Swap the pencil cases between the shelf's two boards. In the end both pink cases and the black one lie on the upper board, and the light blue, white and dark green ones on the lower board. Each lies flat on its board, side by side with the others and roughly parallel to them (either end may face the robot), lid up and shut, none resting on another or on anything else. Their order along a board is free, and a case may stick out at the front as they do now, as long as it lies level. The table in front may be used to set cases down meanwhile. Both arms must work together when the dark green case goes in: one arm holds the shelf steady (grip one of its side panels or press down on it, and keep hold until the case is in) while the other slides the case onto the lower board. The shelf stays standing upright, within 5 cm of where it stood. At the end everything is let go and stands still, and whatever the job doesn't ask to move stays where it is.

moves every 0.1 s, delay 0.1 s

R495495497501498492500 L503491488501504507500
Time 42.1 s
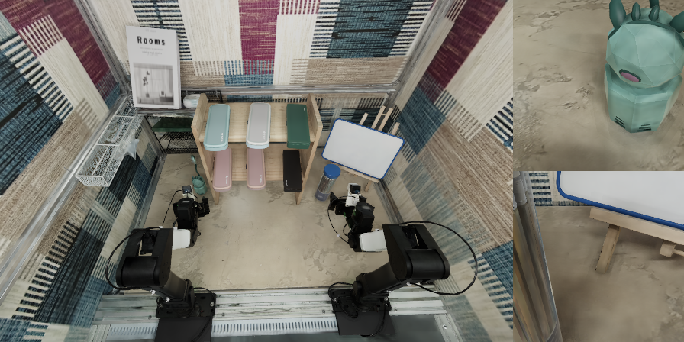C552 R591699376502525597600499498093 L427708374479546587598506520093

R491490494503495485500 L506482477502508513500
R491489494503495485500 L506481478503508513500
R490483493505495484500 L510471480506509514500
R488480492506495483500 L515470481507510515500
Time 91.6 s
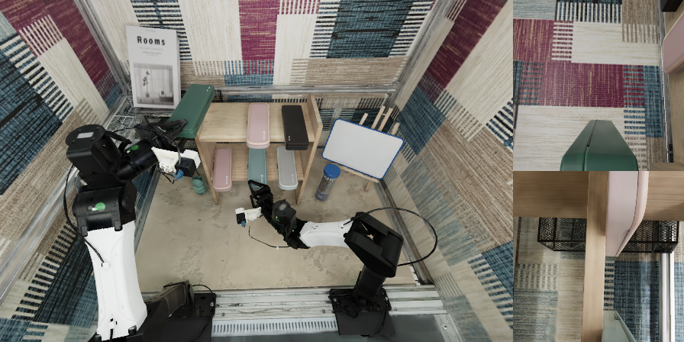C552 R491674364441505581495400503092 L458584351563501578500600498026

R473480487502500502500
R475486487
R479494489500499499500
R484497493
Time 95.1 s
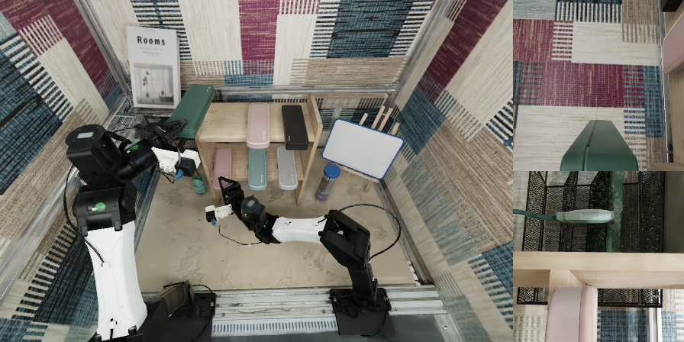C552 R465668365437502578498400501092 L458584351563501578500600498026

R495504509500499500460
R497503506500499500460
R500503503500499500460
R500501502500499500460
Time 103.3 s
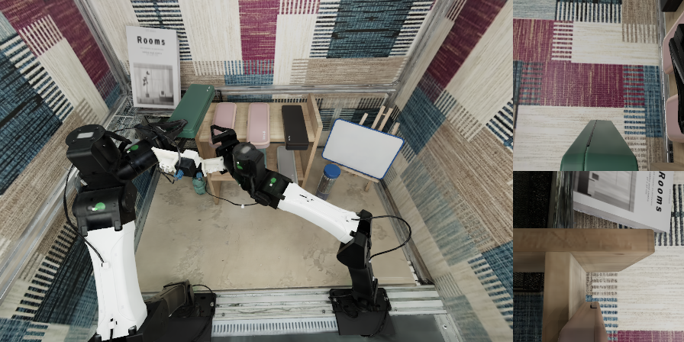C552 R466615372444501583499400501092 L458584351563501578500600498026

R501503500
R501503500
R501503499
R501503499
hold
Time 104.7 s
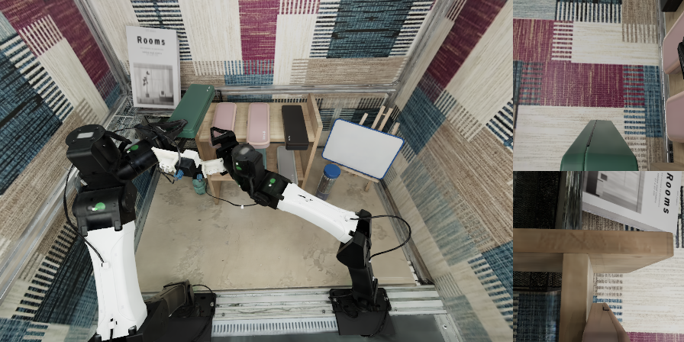C552 R466618373444503583497400501092 L458584351563501578500600498026

R532502481493508522500
R538493478494511528500
R528485481497509526500
R529484480498508527500
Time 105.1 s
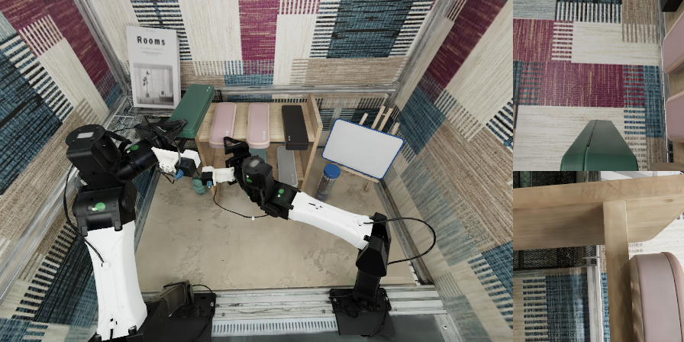C552 R475624368449504586507401509092 L458584351563501578500600498026

R532490480497509528500
R529497484496508523500
R530497484496507525500
R534498484496507528500
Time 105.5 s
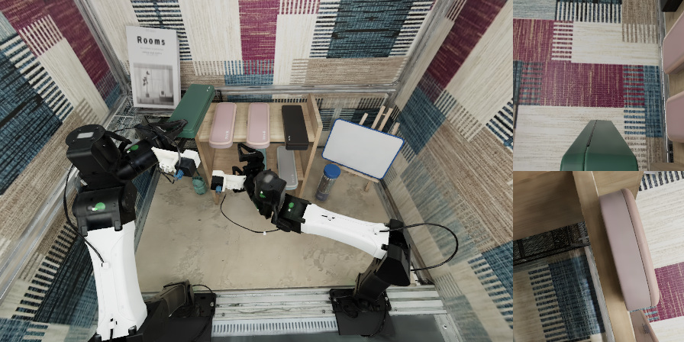C552 R483624361454497589527404511092 L458584351563501578500600498026

R528501488496506523500
R528501492496506524500 L507505488500504500490
R529502496496506526500 L514511476500509500490
R528507497496506523500 L517512471500510500490
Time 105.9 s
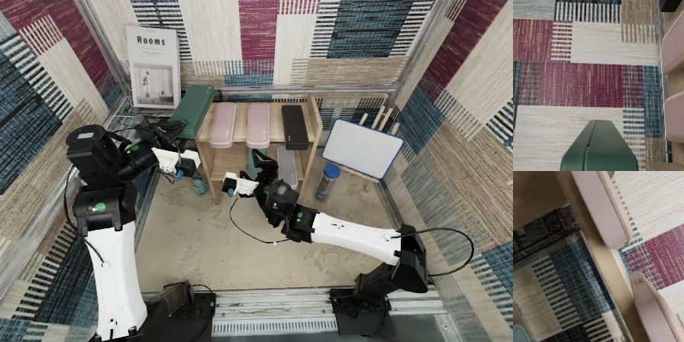C552 R492626358459493591544411513092 L459585350563502577500600497026

R529507500496506522500 L520511464502512500490
R529506502496506523500 L522512461503512500490
R532508503495506523500 L522518460502513500490
R525504504497505519500 L517512471501510500490
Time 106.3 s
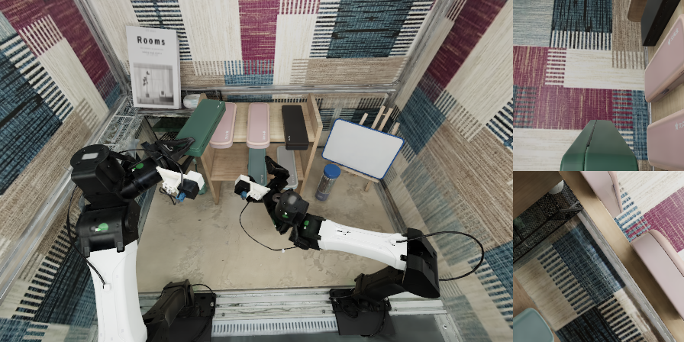C552 R500631356464491593559420515092 L464591340570502571500600497026

R525504505497505519500 L515512472501510500490
R526506506497505520500 L515516471501511500490
R531511508496506521500 L517525467500512500490
R524507506497505517500 L513518475500509500490
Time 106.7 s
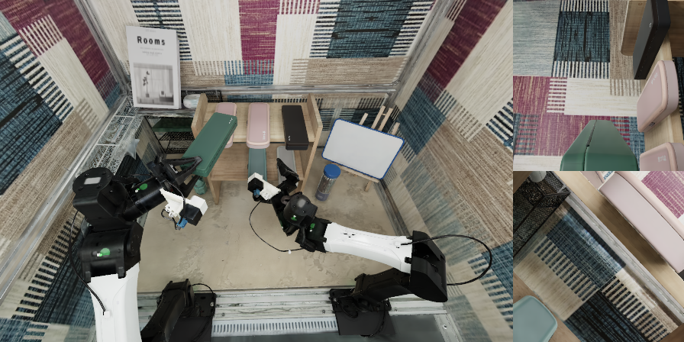C552 R507634358469489594570430515092 L469595329577501564500600499026

R526506507497505518500 L512519477501509500490
R528506508497505519500 L510525479502508500490
R533510510496505520500 L511535478501508500490
R534511511497505521500 L508538483502506500490
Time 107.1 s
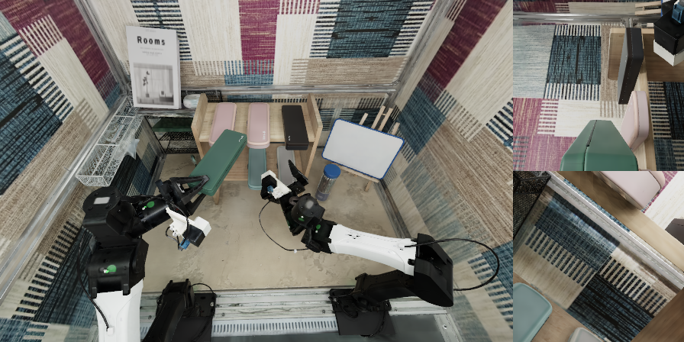C552 R516637360475488596580441514092 L472604322581501558500600498026

R532511511497505522500 L505537491503503500490
R531511511497505522500 L502539498503501500490
R520507507498503517500 L501526501
R520507508498502517500 L501524505503499500490
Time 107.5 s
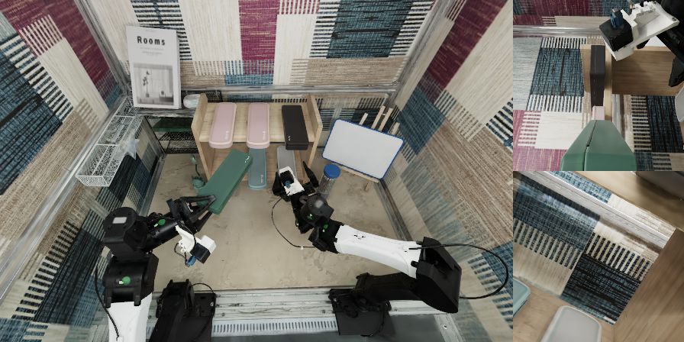C552 R527641364484489598589456509092 L474618319584501555500600497026

R521508510498502518500 L501525509504499500490
R526512513498503519500 L501536513503498500490
R518509509499502516500 L500526511503498500490
R515509511499501515500 L501523512504497500490
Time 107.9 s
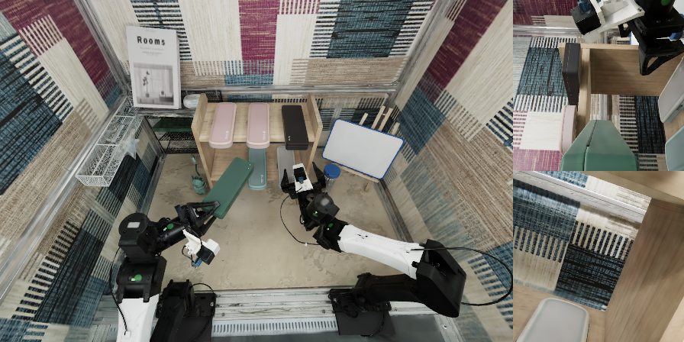C552 R535643368491489599595469505092 L474629321584502555500600496026

R515509515499501516500 L501523513506497500490
R518511519498502516500 L502530514505498500490
R515514521497502515500 L501530515504497500490
R507516521497500513500 L501522513505497500490
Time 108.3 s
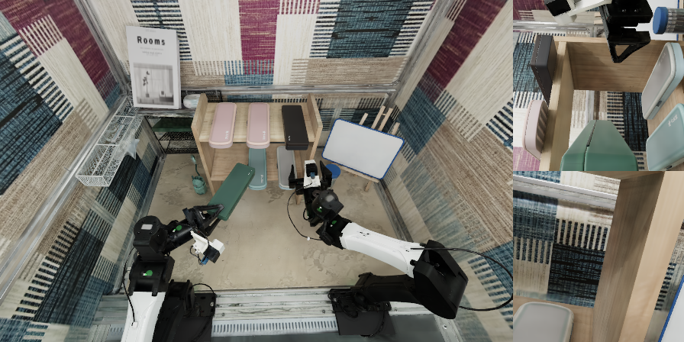C552 R542644372496488599599483502092 L475640325583502555500600496026

R503517520497500511500 L501515510506498500490
R500514518497500509500 L501511508505498500490
R499508515498500508500 L501509507504498500490
R499503514499500506500 L501508505503499500490
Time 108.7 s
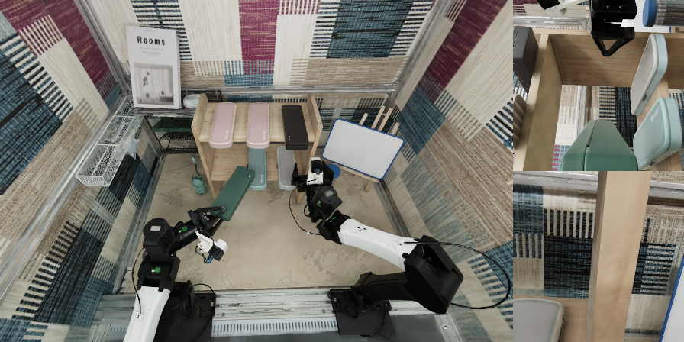C552 R545649377499492600600492500092 L476647328582501557500600497026

R499501513500500505500 L501508505
R498502513500500504500 L500509505
R497503512499501503500 L501509505
R497502512499501503500 L501509504
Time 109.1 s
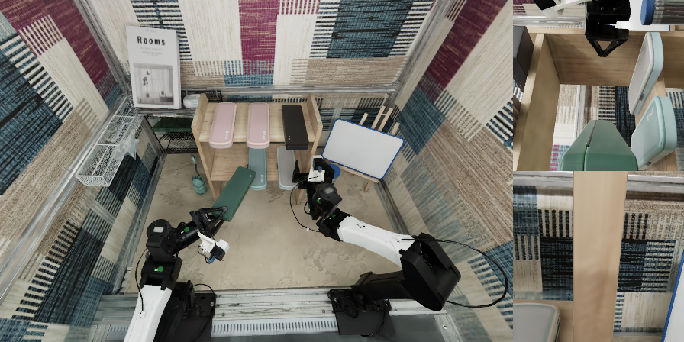C552 R547650379501492600600495499092 L476650329582501557500600498026

R498501512500501503500 L501509504
R499503510 L500506503
R497504508 L500504503
R496502506 L500501502
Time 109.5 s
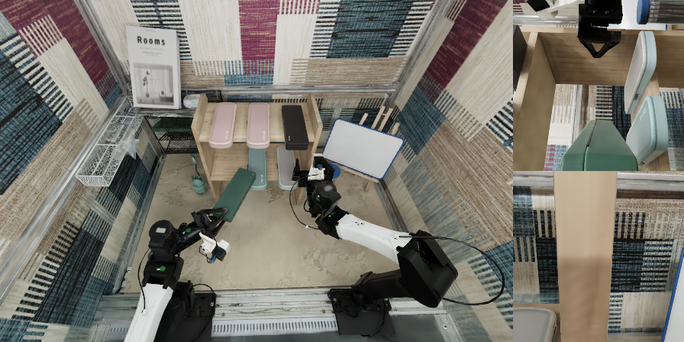C552 R547650381502493600600497498092 L476652330582501557500600498026

R495501506 L500501502
R495501505 L500502502
R496501505 L500502502
R497501504 L500502501
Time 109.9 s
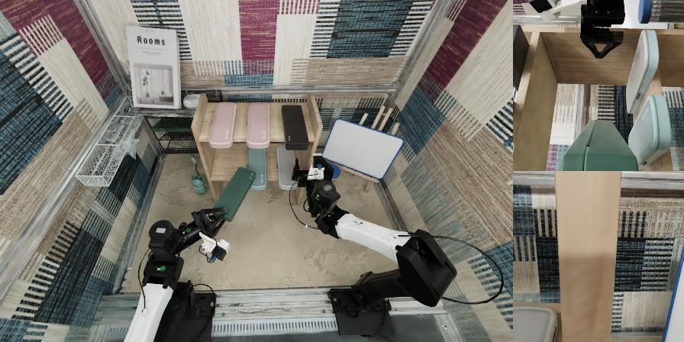C552 R547650382502493600600497498092 L476652330582500557500600499026

R498500503
R499498501
R500498501
hold
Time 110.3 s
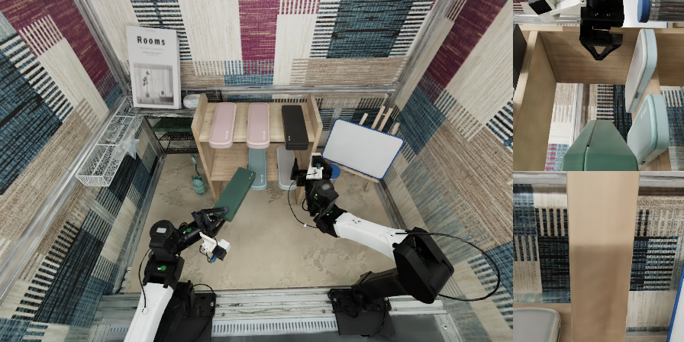C552 R546650383502493600600498498092 L476653330582500557500600499026

hold
hold
hold
R500501500499500500460
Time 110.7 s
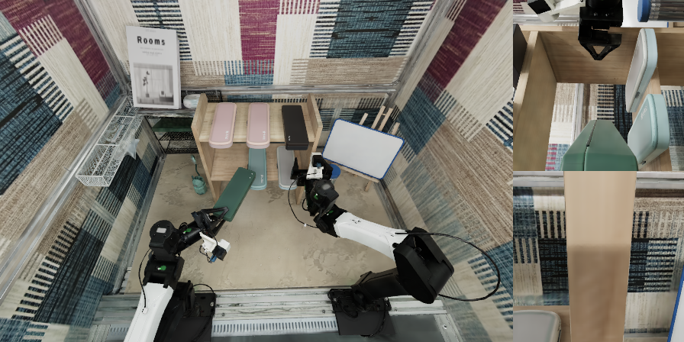C552 R546650383502493600600498498092 L476653330582500557500600499026

R500501500499500500460
R500501500499500500460
R500502500499500499460
R500502500499500499460
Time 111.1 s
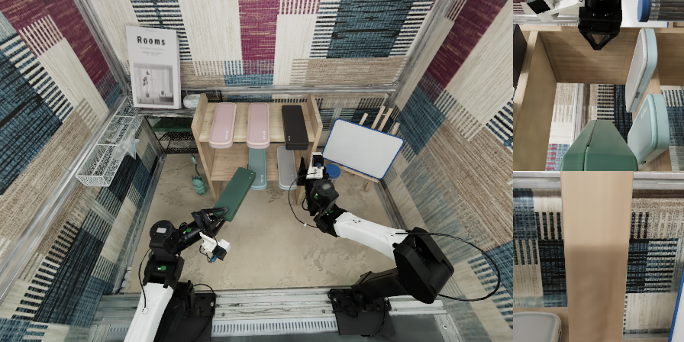C552 R546650383502492600600499498035 L476653330582500557500600499026

R500502500499500499475
R499502499499500499488
R499502499499500498488
R499502500499500498488
L494502514500493500490
L489504529501486500490
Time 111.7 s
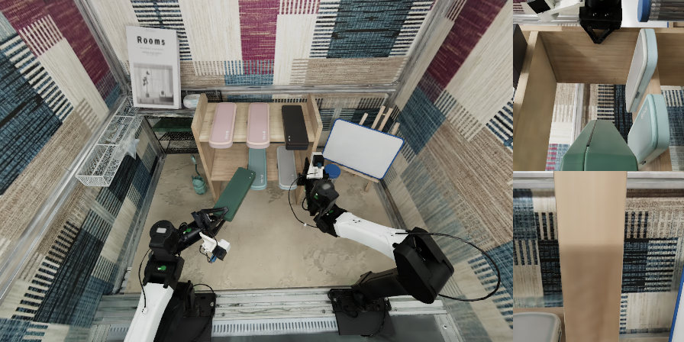C552 R546650383502492600600500498013 L476653331582500558500600500026

L487505533501484500490
L485508540501482500490
L484508542503481500490
L483506544504480500490
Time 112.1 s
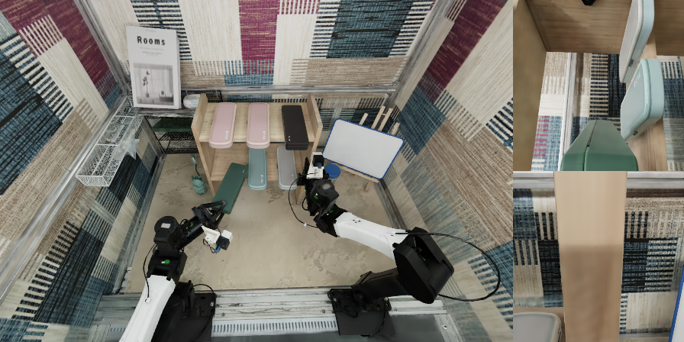C552 R546650383502492600600500498013 L473656340573502568500600497026

L486510543505481499490
L489511542506482499490
L492509536507484499490
L497507535507488499490
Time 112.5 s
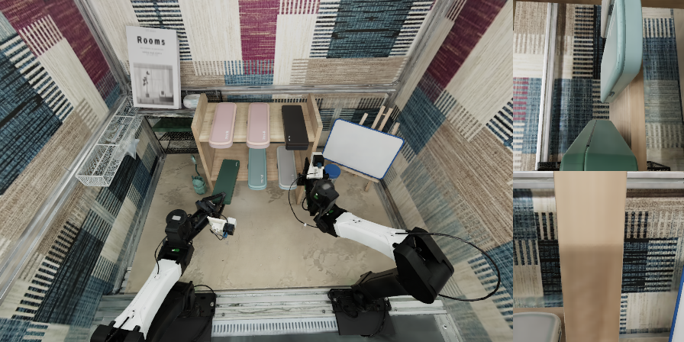C552 R546650383502492600600500498013 L471665353561505579499600494026

L500506535506491499490
L501507536504494499490
L500508536502496499490
L498505531499496499490
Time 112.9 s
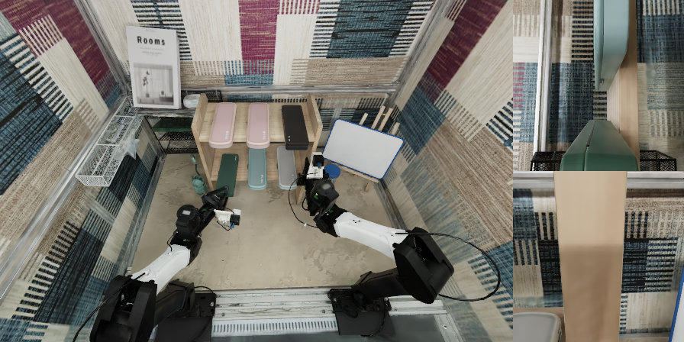C552 R546650383502492600600500498013 L472669363556501583499600499026

L497504527498497499490
L497504518497498499490
L497504512497498499490
L496504508497498499540
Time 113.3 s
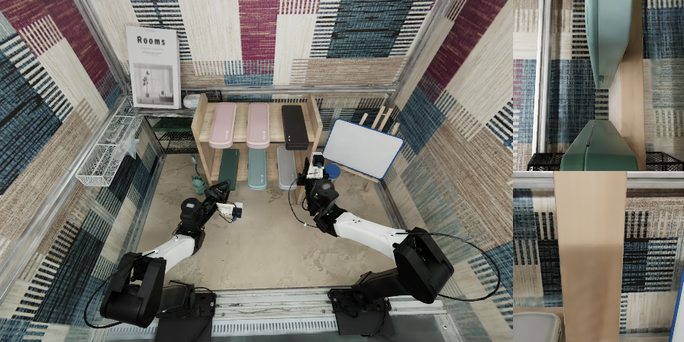C552 R546650383502493600600500498013 L473670369555500584499600501026

L496504506497498499540
L496504506497499499540
L497504506497499499530
L498503505497499499524
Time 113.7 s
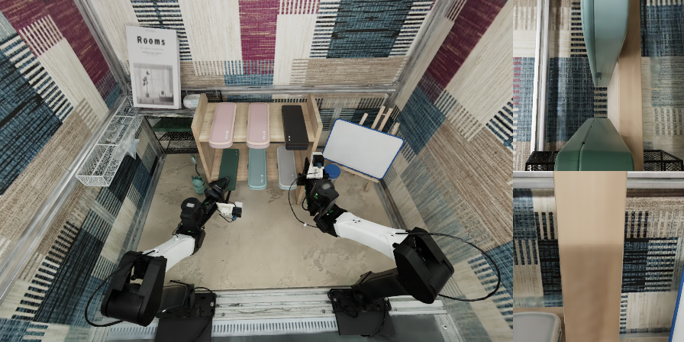C552 R546650383502493600600500498013 L472670370554501584498600500075

L500500503498500499511
L500498502
hold
hold
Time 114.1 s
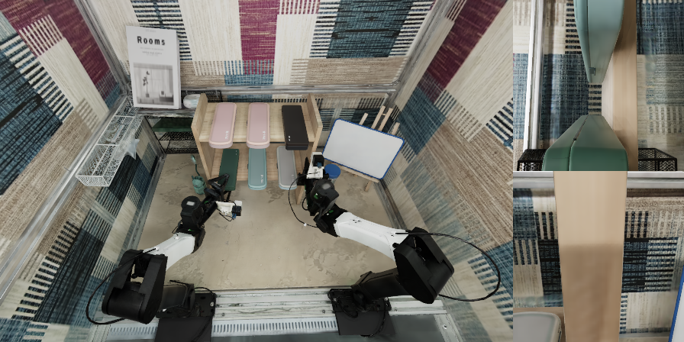C552 R546650383502493600600500498013 L472671371553502584499600498092

R500501500500500499540 L495503489499502500500
R500501500500500499540 L490507477499504500500
R500499499501500503533 L483505466499504500500
R501491499504499509505 L481503459499504500500
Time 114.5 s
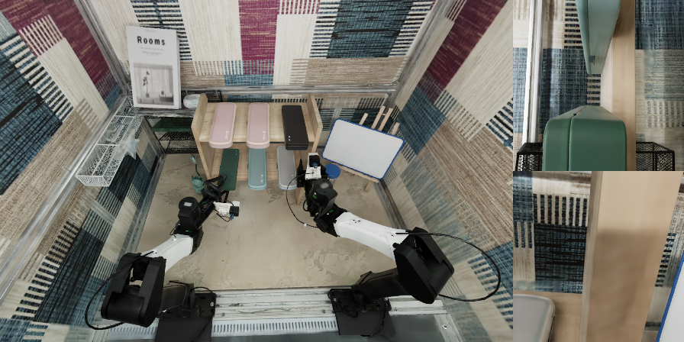C552 R546653383502497600599489498052 L469671369553503585500600497092

R501489499505499511500 L490502469500504500500
R503490488505501511500 L492504476499503500500
R504490479505502510500 L494511481497502500500
R507492474504503508500 L490512481496501500500
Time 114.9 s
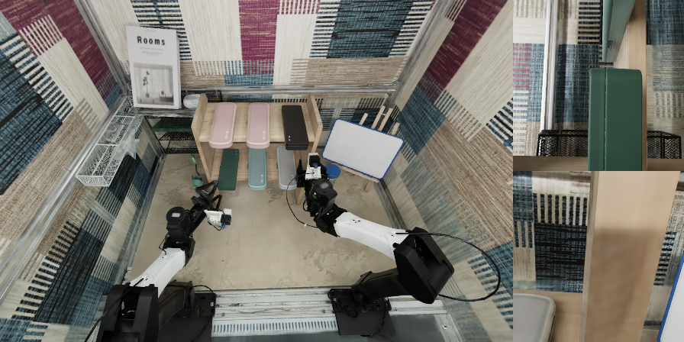C552 R546653382502497600600491498055 L463668361553500585500600500092

R508491477504503507500 L494508483
R508490481504503507500 L499508488
R507493484503502506500 L503511491497503500500
R505496484503501505500 L504513493497502500500
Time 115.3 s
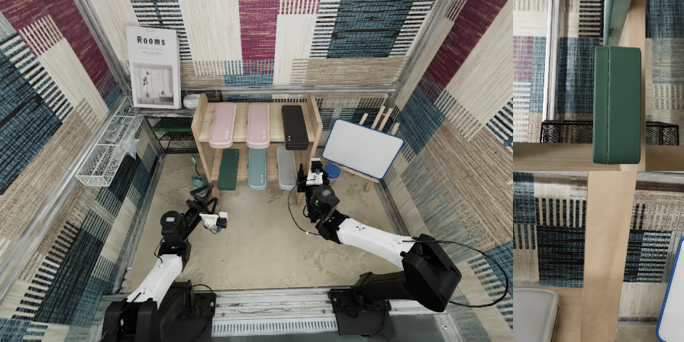C552 R546652377503495600600493497055 L460668358552500586500600500092

R504496485503500505500 L503511494
R504496486503500505500 L503510494
R504494486503500505500 L503509494
R504494486503500505500 L503506495
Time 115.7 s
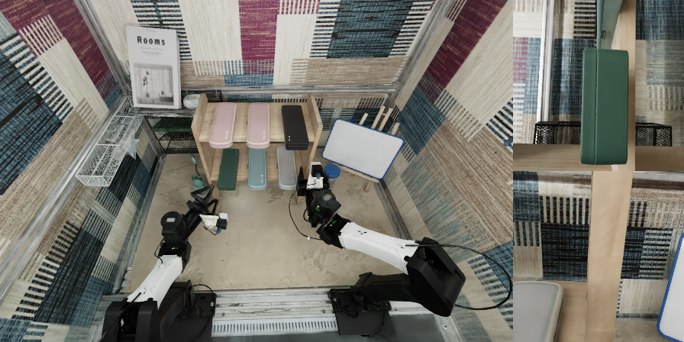C552 R546652373501495600600494498055 L460670358552501585501600498092

R504493488503501505500 L502502497
R505495491502501504500 L501499498
R505495494502501504500
R506496495502501504500
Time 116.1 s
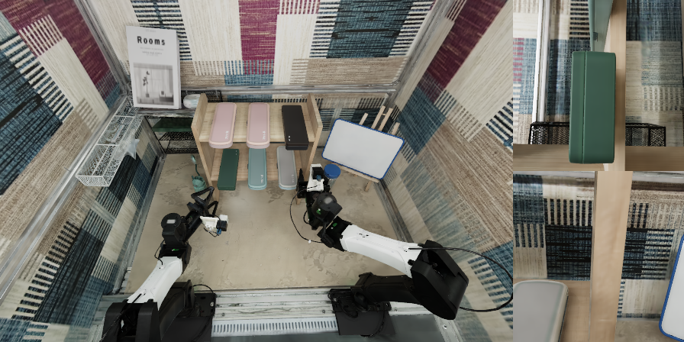C552 R545652371501495600600495499055 L460671357552502585501600498092

R505497495502501504500
R505497495502501504500
R504496496502501504500
R503496497502501503500
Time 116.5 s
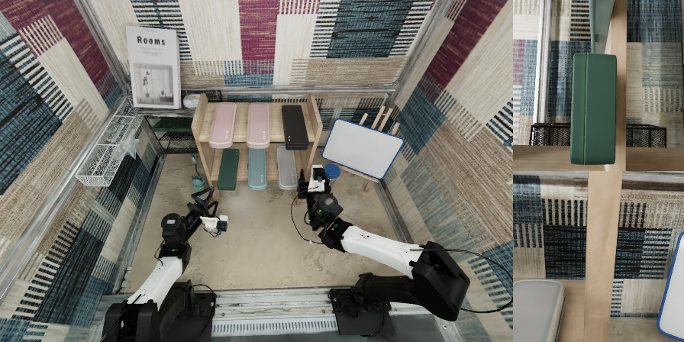C552 R546652370501494600600495499055 L460670356553502585501600498092

R501497498
hold
hold
hold
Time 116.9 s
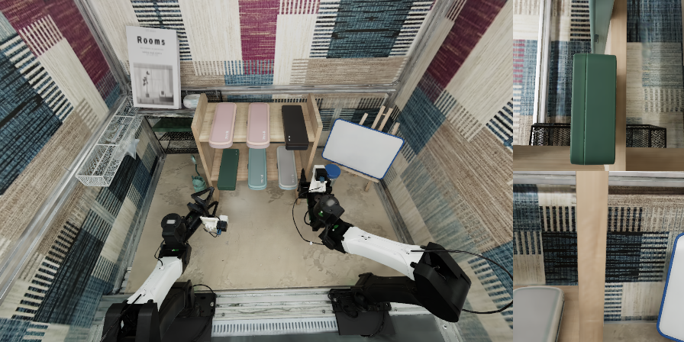C552 R546650370502492600600498498055 L460671356553502585501600498092

hold
hold
hold
hold
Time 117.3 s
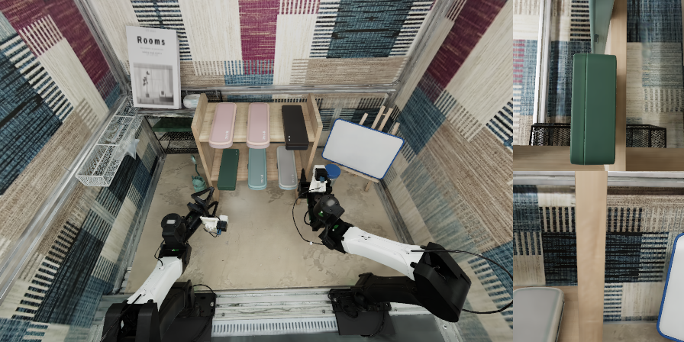C552 R547650370502492600600498498055 L460671356553502585501600498092

hold
hold
hold
hold
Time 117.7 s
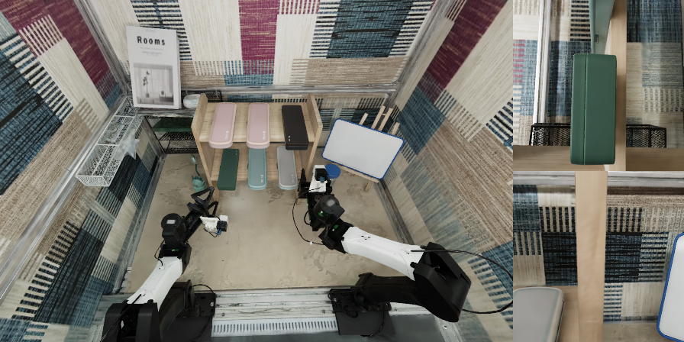C552 R547650370502492600600498498055 L460671356553502585501600498092

hold
hold
hold
hold
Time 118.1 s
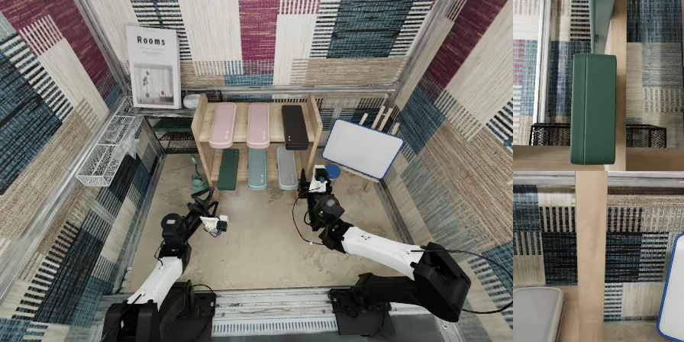C552 R546650370502492600600498498055 L460671356553502585501600498092

done
